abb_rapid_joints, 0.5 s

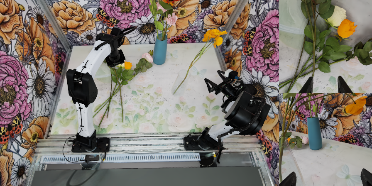R joints -41 88 20 66 -73 0, 318 -368 185, 85 53 0, 53 -85 -1, 95. L joints -19 120 116 -73 -4 -41, 435 161 166, 25 -1 -97, 35 -93 10, 37. Camera -160 22 888, 48 1 -88, -1 -100 -2
T_ROB_R: MoveAbsJ [-40.9,87.7,20.2,66.4,-72.6,-0.2], vmax, fine, tool0;
T_ROB_R: g_MoveTo 94.5;
T_ROB_L: MoveAbsJ [-19.0,120.0,116.2,-72.8,-3.6,-40.6], vmax, fine, tool0;
T_ROB_L: g_MoveTo 36.6;

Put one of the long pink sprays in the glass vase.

T_ROB_R: g_MoveTo 94.3;
T_ROB_L: MoveAbsJ [-17.7,124.1,120.1,-79.7,-5.9,-42.6], vmax, fine, tool0;
T_ROB_L: g_MoveTo 37.4;
